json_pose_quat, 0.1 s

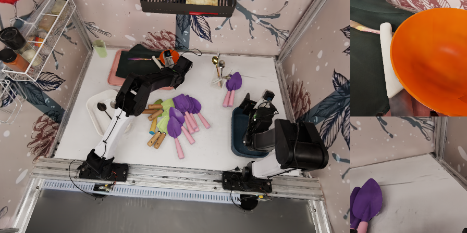R 356 -355 124, 95 -25 -18, -27 -96 -7, 88. L 569 86 38, 74 38 -55, 44 -90 -3, 36. Camera -131 -3 843, 45 2 -89, 7 -100 1
{"right": {"position": [0.356, -0.355, 0.124], "rotation": [0.058, 0.758, -0.127, 0.637], "gripper": 0.088}, "left": {"position": [0.569, 0.086, 0.038], "rotation": [0.118, -0.859, -0.194, -0.459], "gripper": 0.036}}

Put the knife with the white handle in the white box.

{"left": {"position": [0.577, 0.097, 0.027], "rotation": [0.125, -0.854, -0.205, -0.461]}}
